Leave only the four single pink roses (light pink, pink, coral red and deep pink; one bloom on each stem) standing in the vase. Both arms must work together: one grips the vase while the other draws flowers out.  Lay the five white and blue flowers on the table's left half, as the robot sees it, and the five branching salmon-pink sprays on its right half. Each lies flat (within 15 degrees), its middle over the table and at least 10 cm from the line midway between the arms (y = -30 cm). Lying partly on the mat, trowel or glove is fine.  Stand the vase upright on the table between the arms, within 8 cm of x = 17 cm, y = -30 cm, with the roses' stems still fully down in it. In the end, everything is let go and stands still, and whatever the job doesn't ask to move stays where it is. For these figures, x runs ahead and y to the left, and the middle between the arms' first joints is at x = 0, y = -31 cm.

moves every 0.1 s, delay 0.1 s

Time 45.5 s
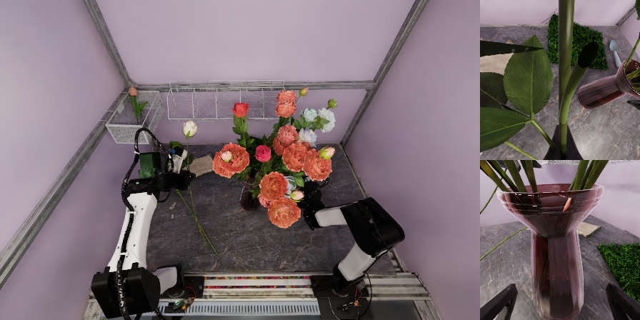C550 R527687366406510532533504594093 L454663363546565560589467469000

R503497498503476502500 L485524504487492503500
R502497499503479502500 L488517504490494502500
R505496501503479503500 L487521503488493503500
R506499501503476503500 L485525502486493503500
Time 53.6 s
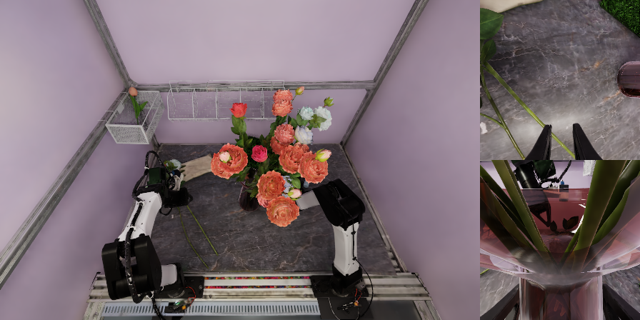C550 R509688368400499498498502600078 L445694355534584542593463500023

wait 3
L504499500504501499500
L509497501508503499500
R500493501500503500490 L512494502513505498500
R501486502500505500490 L513489505516506498500
R501486504500511500490 L513487507518506498500
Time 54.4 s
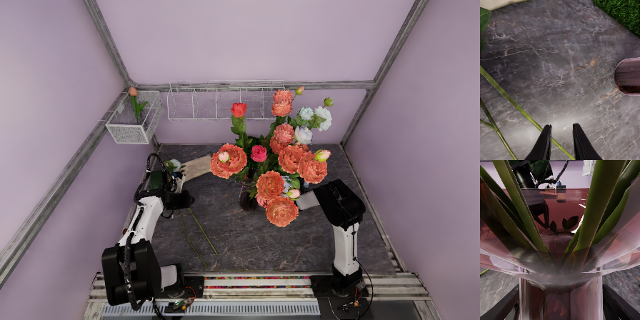C550 R509688368400499500500503600078 L448695354537581546592462493023

R502487507500516501490 L513487508518506498500
R504487509501521502490 L514487508519506498500
R505487512502524502490 L513486509519506497500
R506488514503526502490 L513485509519506497500
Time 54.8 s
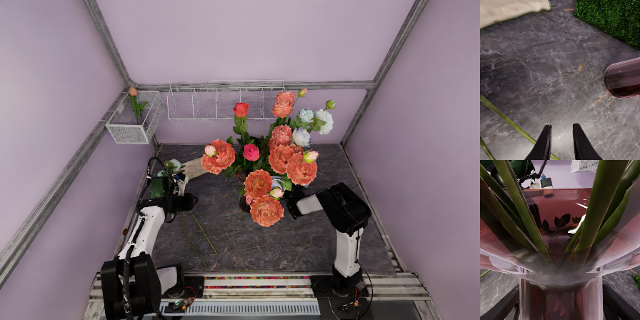C550 R508688367401502513513505599078 L452694354541573554591461484023

R507488515504528503490 L513484509520506498500
R509488516504529503490 L513484508520507498500
R510487518504530503490 L513483507520507498500
R512487520504531503490 L512482507520507498500
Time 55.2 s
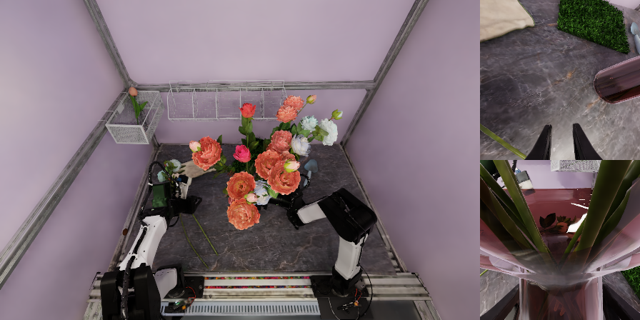C550 R508688365406503535535504594078 L456692355547562563588463471023

R513488521504532503490 L513482506521507498500
R515488522504533503490 L513481505521507498500
R517488522504533503490 L513481504521507498500
R519488523504534503490 L513479504521506498500
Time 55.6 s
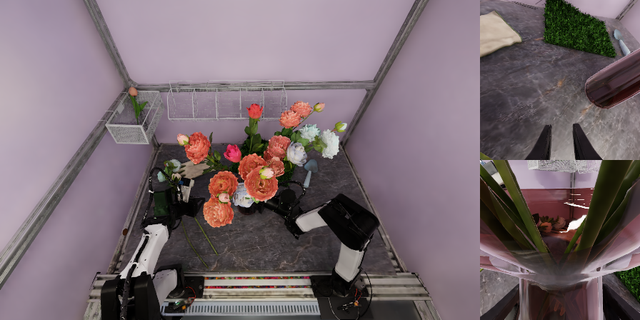C550 R507688365415504552552503585078 L460691355552552568585465461023

R521488523505535503490 L513479503521506497500
R522488522505535503490 L512478502521506497500
R523488521505535503490 L512477502521506497500
R523488521505535503490 L512476501520506497500
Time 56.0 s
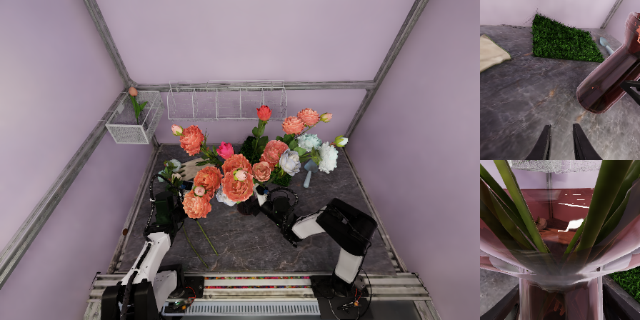C550 R506688365431505572572501569078 L464688354558538572581472449023

R523488521505535503490 L512475500520506496500
R522488521505535503490 L512474499520506496500
R520488521505535503490 L512474497520506496500
R519488521505535503490 L513472496521506496500
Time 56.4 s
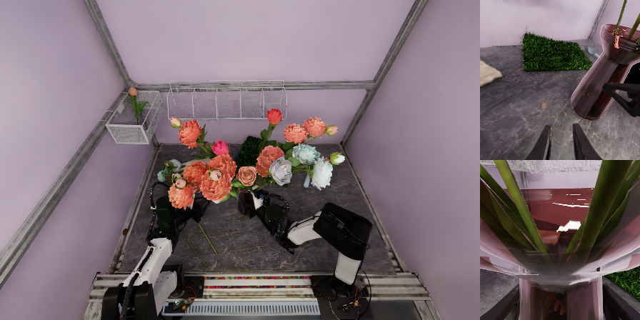C550 R508687364450504586586499550078 L469685353564526572577479439023

R519488519505535503490 L512470496521506496500
R519489517505534503490 L512469496521506496500
R519489516504534504490 L512468495521506496500
R519489514504534504490 L512468495520506495500
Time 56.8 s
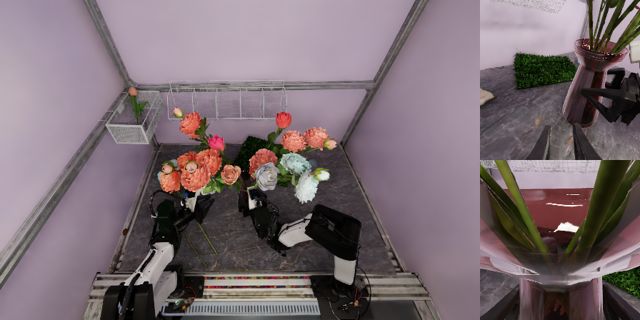C550 R509687366473503596596497527078 L473679351570511571571489431023

R518489513504533504490 L512469494519506495500
R517489511504533504490 L512467494519505495500
R517489510504532504490 L512465494519505495500
R515489509504530505490 L513464493519505495500
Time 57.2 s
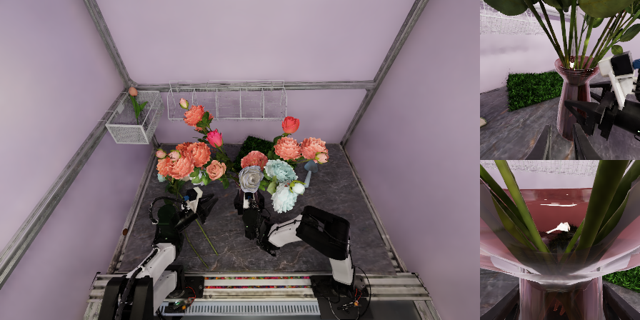C550 R510687367498502600600494503078 L478672349575498566566498425023

R514490508504527505490 L512465494518505495500
R512490508504522506490 L513465493518505495500
R510490507504518506490 L512464493517505495500
R508492507504513507490 L513462493518505495500
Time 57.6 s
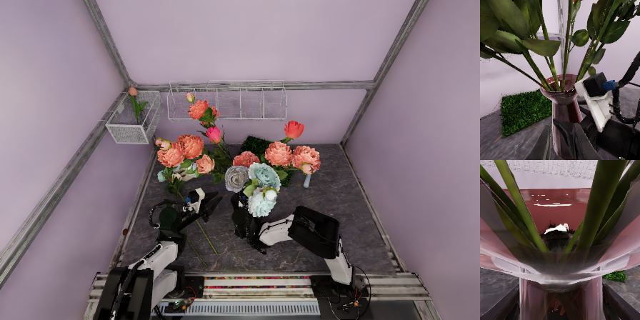C550 R511687367515501599599493485078 L483665347580487559560508420023

R507494507504511507490 L513460493518505494500
R505498507504508507490 L514458494519505494500
R505503508504507506490 L514457493519505494500
R504502508503506506490 L514458493518504494500
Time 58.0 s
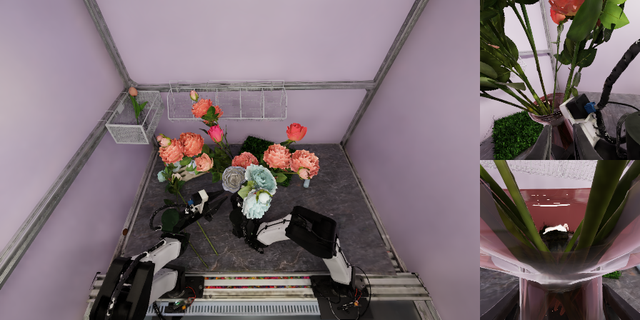C550 R511687367520500598598495480078 L489657344584476548553519417023

R503502508503504505490 L512461493516503494500
R502501508502503504490 L509468496513501494500
R502501508502503503490 L506474500510499495500
R502501508502503503490 L505478503508498495500
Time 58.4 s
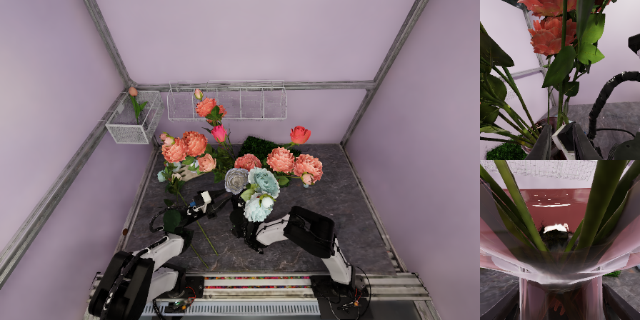C550 R512687367521499598598496479078 L494649340587468538547528416023

R502501508502503503490 L505479505507498496500
R500501506501502503490 L504481506506497496500
R500500505 L503482506505497496500
R501500504 L503484506505497496500
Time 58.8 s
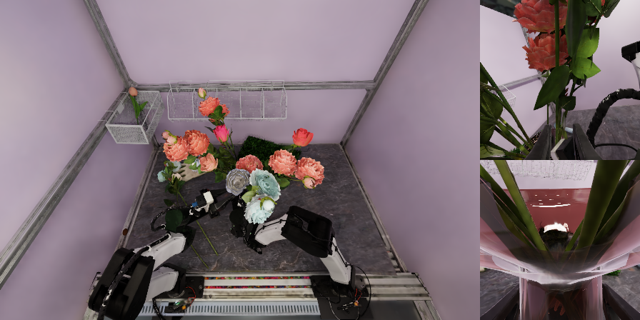C550 R512688367524498597597499476078 L497646339587465535546532417023

R501500503 L503484507504497496500
R500500502 L502485507504497496500
L500486507503496496500
L498488508502496496500
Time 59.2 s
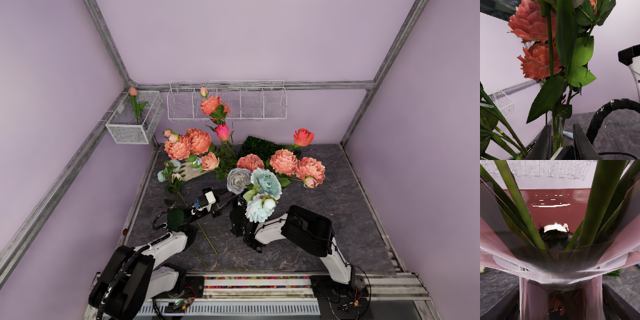C550 R512688368524498597597500476078 L499644339587464532545535418023

L497489508501496497500
L497490508501496497500
L497490508501496497500
L497491508501496497500
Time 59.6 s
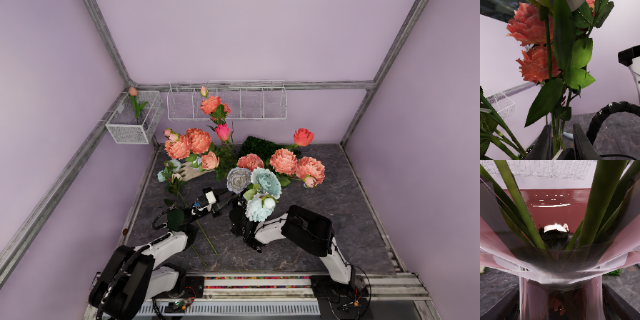C550 R512688368524498597597500476078 L499643339587463533546535418023

L497492507500497497500
L498496505500498498500
L499499503
hold
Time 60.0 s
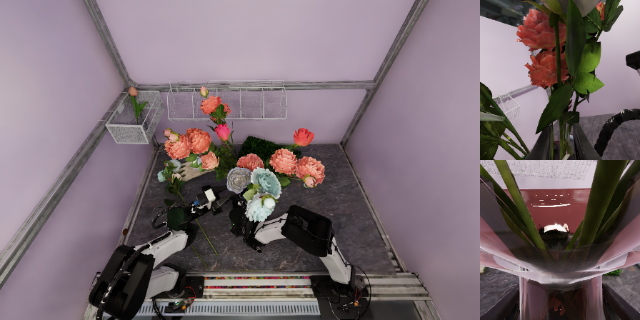C550 R512688368524498597597500476078 L498642341585461535549535420023

hold
hold
hold
hold
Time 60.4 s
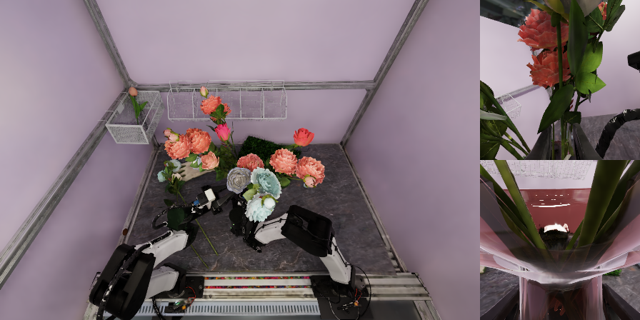C550 R512688368524498597597500476078 L498641341585461535549535420023

hold
hold
L510496504498500501509
L521491509498500501509
L526490512498500502505
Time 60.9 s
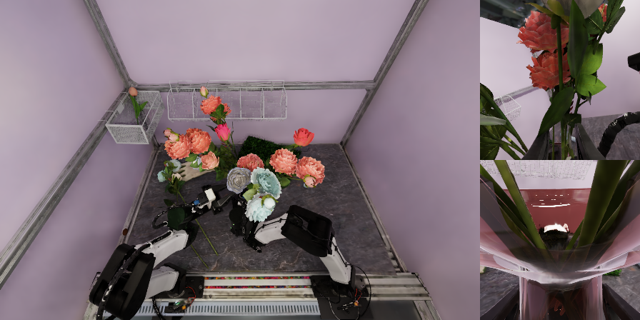C550 R512688368524498597597500476078 L501639341585460533548535419031

L524495515497498502500
L519502516496497503500
L517503514496497503500
L511503510497497502500
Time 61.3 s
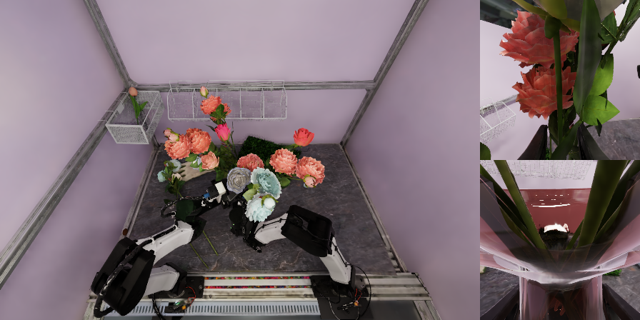C550 R512688368524498597597500476078 L508636344586461533547535419031

L506504507498497502500
L502505505498498502481
L502505504499498502481
L502504503499499502477
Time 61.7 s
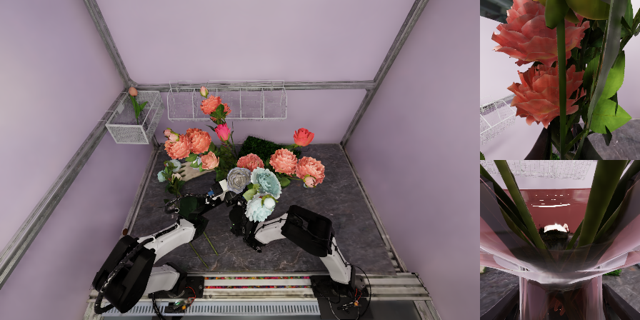C550 R512688368524498597597500476078 L509636345585461535548534419014

L501503502499499501487
L501503502
L501503502
L500502502
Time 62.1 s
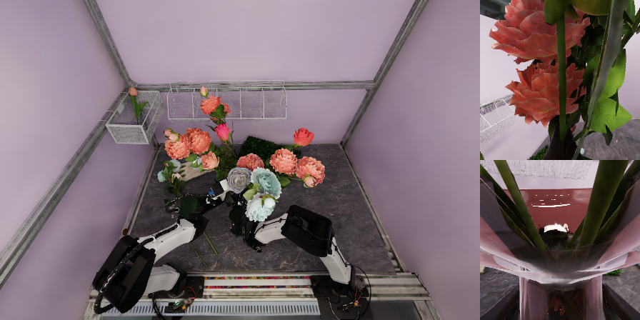C550 R512688368524498597597500476078 L509636345586462535548534419001

L500502502
L500493498
L500484494
L499471487501499500500
L497459481
L495447472504500498500
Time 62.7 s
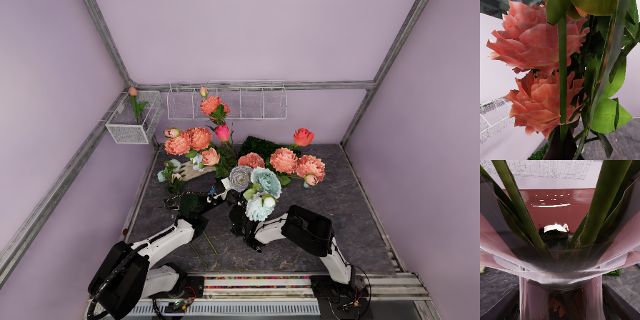C550 R512688368524498597597500476078 L510631344586464536548534419001

L495440467505500498500
L494439463506500498500
L493441462506500498500
L492445460506499498500
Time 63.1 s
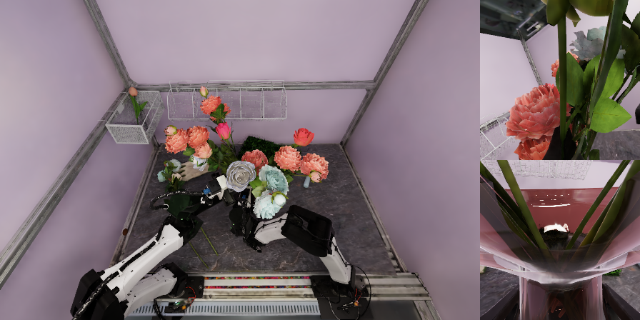C550 R512688368524498597597500476078 L509612333585460533548537421001

L491447457506499498500
L489449453507499498500
L488451452507499497500
L488452454506499498500
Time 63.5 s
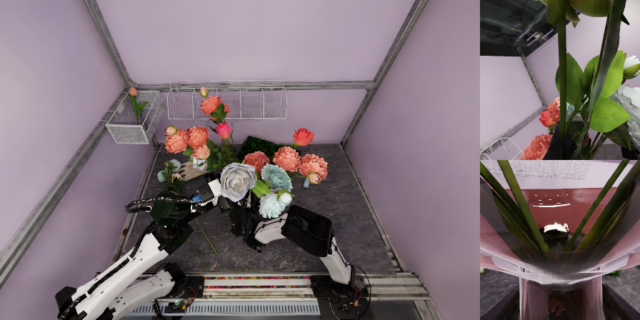C550 R512688368524498597597500476078 L508595318585456529548543424001

L488454457504498498500
L490470474502497499500
L492488491500496500500
L496502505499495502500
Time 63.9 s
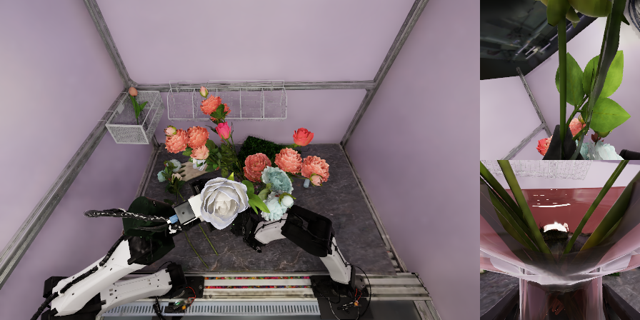C550 R512688368524498597597500476078 L505581305583451525549545426001

L500505505499497502500
L499501502
L498498499
L497497498
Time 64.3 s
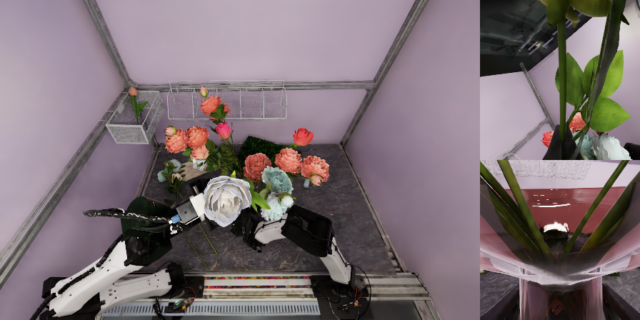C550 R512688368524498597597500476078 L506583307584454528550546427001

L497497498
L497497498
L497497498
L498497498
L498497497
L499498498
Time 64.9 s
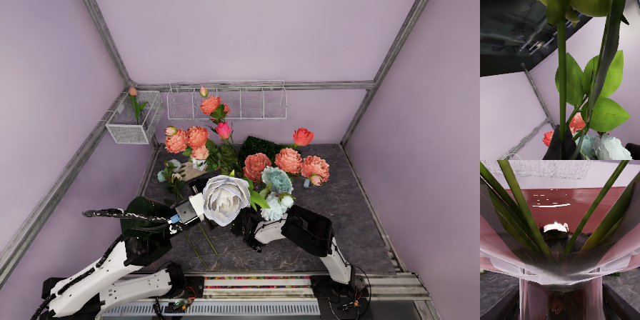C550 R512688368524498597597500476078 L505582307584453529551546427001

hold
hold
hold
hold
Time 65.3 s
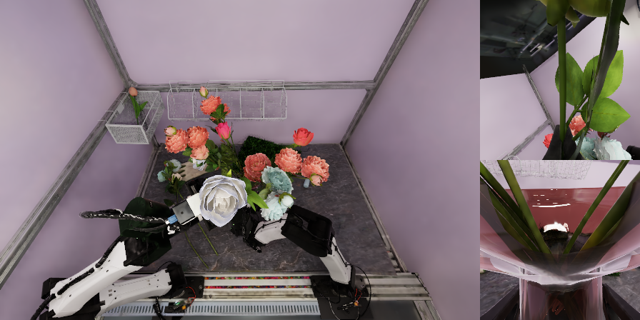C550 R512688368524498597597500476078 L505582306583452528551546427001

L501502500
hold
L501502500
L501502500
L501502500
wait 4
L490483510493500499500
L479466521486499498500
L469450529480498496500
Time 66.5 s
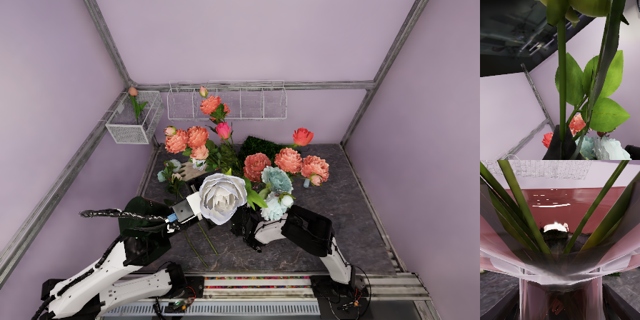C550 R512688368524498597597500476078 L502578310582453532553542426001

L467449529476500495500
L470463532472502497500
L474475539468502499500
L479493540468503500500
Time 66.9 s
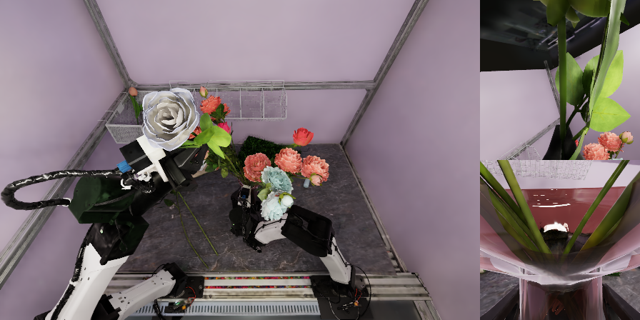C550 R512688368524498597597500476078 L486558320573452548564524427001

L481505538470504501500
L481513534472504501500
L477516525475503500500
L474519518477502500500
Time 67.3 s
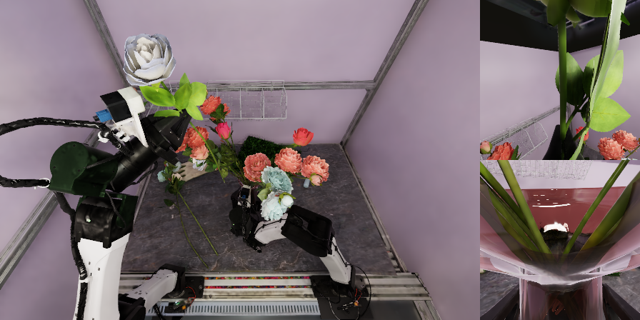C550 R512688368524498597597500476078 L476558334570466563568505427001

L473522513479501501500
L476526505481501501500
L478530499482501501500
L479537498482500500500
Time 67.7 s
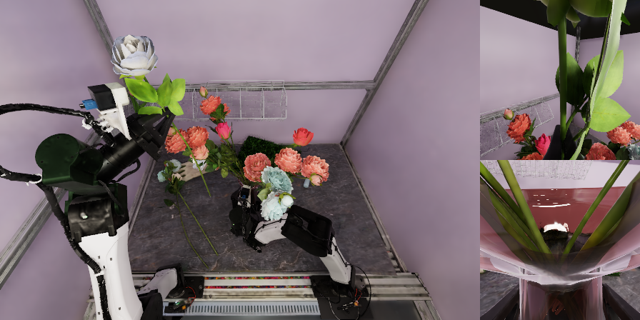C550 R512688368524498597597500476078 L465565338565479573573492432001

L482543497482499498500
L487544492484499497500
L489543489485498497500
L493530492489499498500
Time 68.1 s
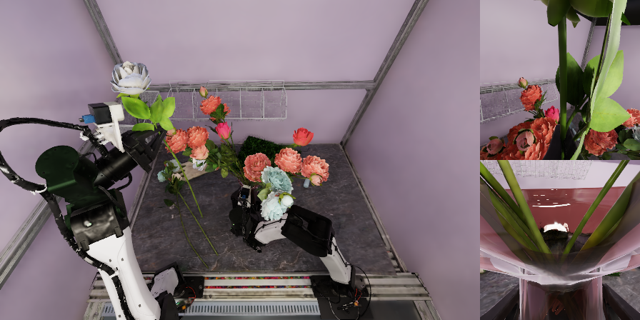C550 R512688368524498597597500476078 L458580337561490579576479439001

L494531495490499497500
L493537498490498495500
L488546501488496493500
L492533500491497495500
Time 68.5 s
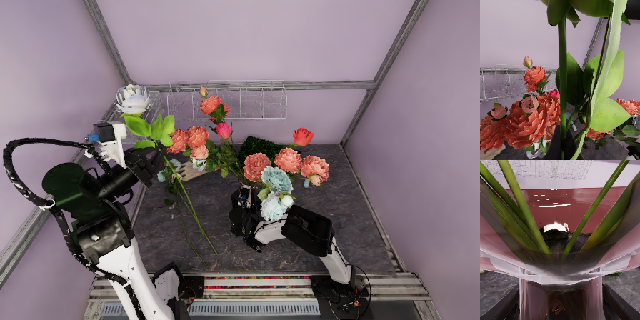C550 R512688368524498597597500476078 L455591335558495582577470444001

L493530501492497495500
L492533502492496494500
L488542504490494493500
L490531504492495494500
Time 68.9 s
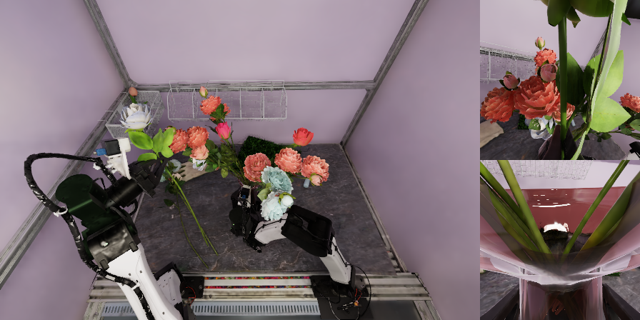C550 R512688368524498597597500476078 L453602335554499584577460450001

L489529506492495495500
L488532508492494495500
L485540510491492494500
L487531508493493495500
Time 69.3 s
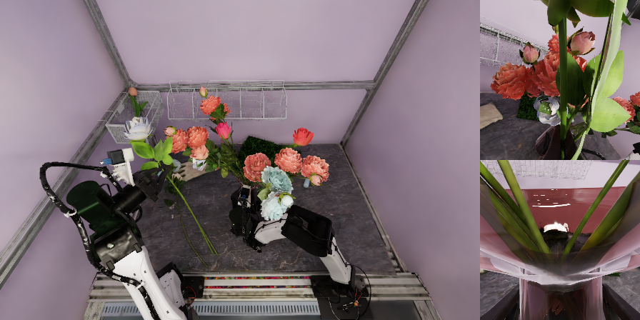C550 R512688368524498597597500476078 L450613337551503586575449458001

L486530509493493496500
L485531510492493496500
L483538512490492495500
L486530509492493496500
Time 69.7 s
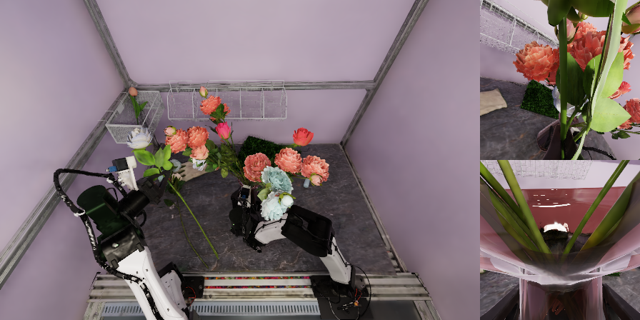C550 R512688368524498597597500476078 L446624340546508588573440467001

L485530509491493497500
L485532510490493497500
L483539513488493496500
L485533511490494497500
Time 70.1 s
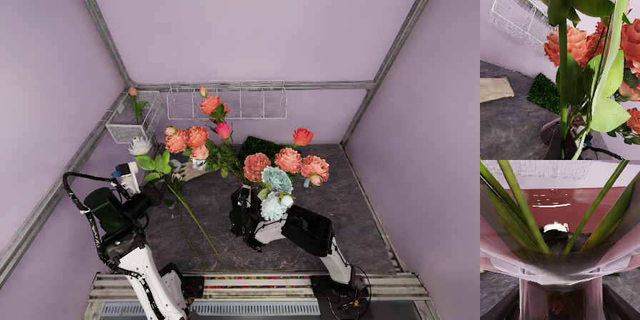C550 R512688368524498597597500476078 L443634343541515590572434478001

L485534512489494497500
L485536511489494498500
L484542513487494497500
L488533510489496498500
